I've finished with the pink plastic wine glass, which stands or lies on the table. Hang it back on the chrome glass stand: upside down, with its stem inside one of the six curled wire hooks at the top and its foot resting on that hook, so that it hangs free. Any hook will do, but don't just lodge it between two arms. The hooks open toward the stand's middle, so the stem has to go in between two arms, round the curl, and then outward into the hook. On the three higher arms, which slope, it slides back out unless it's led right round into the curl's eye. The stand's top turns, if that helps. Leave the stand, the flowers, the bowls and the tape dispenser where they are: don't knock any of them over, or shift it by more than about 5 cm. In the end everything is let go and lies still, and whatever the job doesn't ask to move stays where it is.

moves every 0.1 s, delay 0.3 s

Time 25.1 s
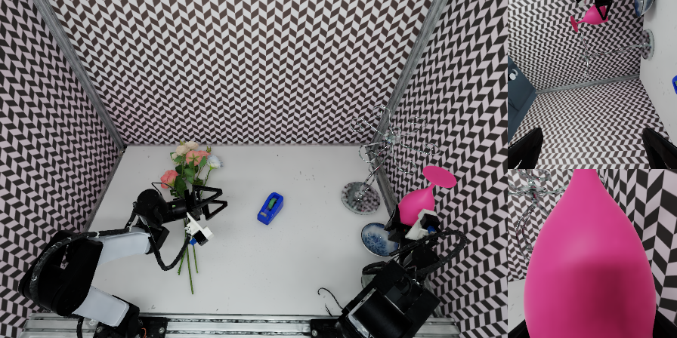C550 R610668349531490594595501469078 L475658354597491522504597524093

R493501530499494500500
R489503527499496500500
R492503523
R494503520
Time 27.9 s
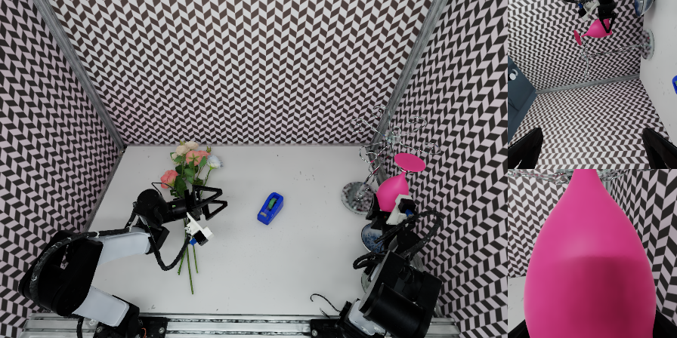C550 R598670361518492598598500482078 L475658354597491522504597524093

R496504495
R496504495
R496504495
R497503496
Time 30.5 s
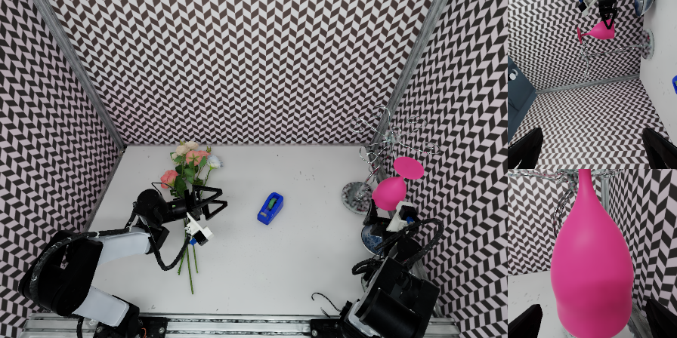C550 R596669354519492598598501481093 L475658354597491522504597524093

R496523491488498506500
R496519490489499505500
R496515491490499504500
R496515492490498504500
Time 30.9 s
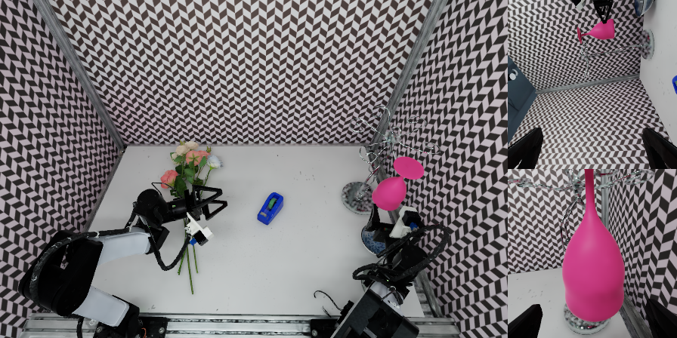C550 R595668349519496598598500481093 L475658354597491522504597524093

R498513493490498504500
R498509496493498502500
R498504498494498501500
R498502498495498501500
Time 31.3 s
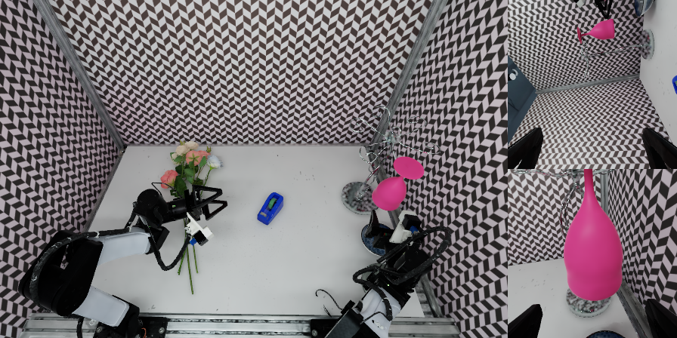C550 R594671345519504598598502481093 L475658354597491522504597524093

R500498499497499500500
R500496500
R500497502
R500495502
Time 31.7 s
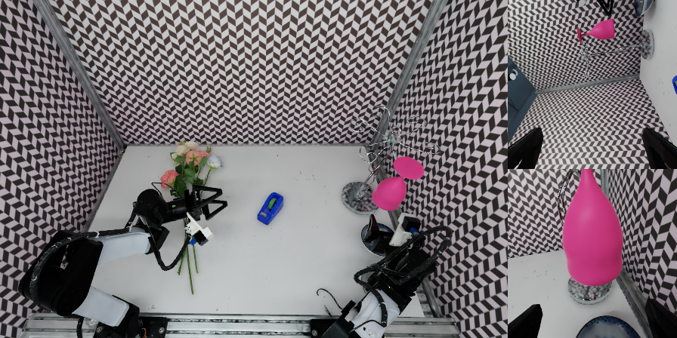C550 R594673344518509598598503481093 L475658354597491522504597524093

R501494502
R501493502
R501493502
R500495501
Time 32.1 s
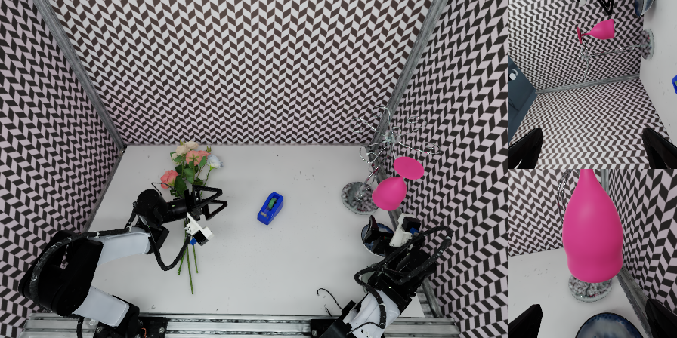C550 R594674344518511598598504482093 L475658354597491522504597524093

hold
hold
hold
hold
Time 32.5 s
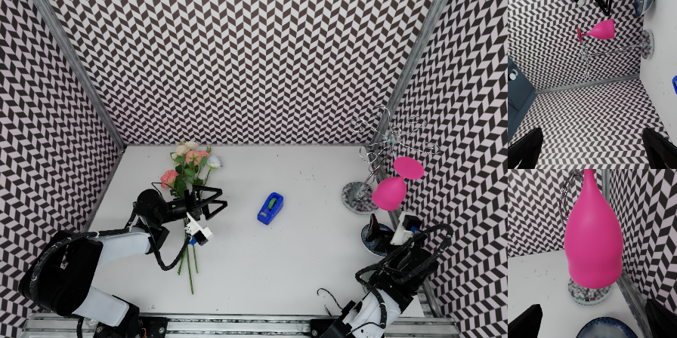C550 R594672344518509598598502482093 L475658354597491522504597524093

hold
hold
hold
hold
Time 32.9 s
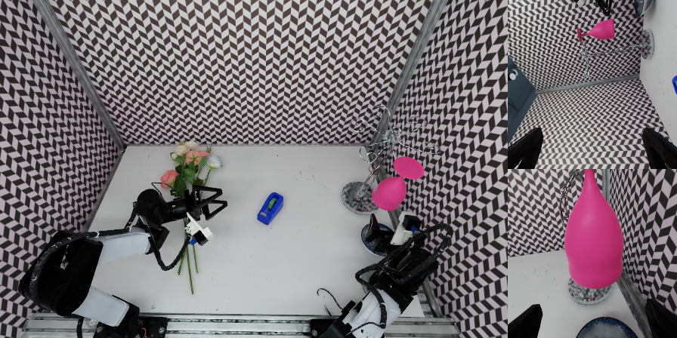C550 R594672344518509598598502482093 L475658354597491522504597524093

hold
hold
hold
hold
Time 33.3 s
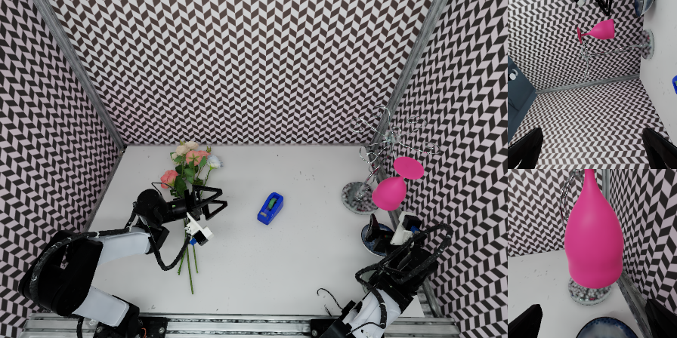C550 R594672344518509598598502482093 L475658354597491522504597524093

hold
hold
hold
hold
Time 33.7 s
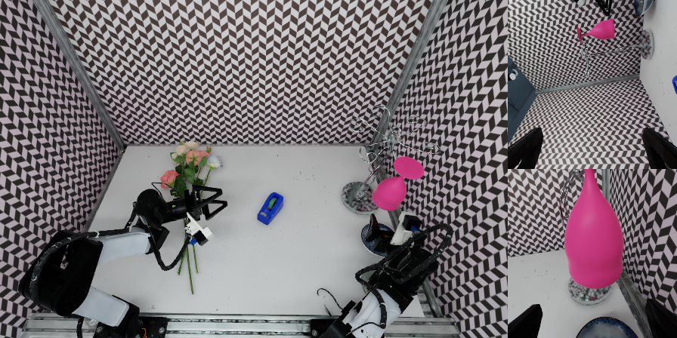C550 R594672344518509598598502482093 L475658354597491522504597524093

done
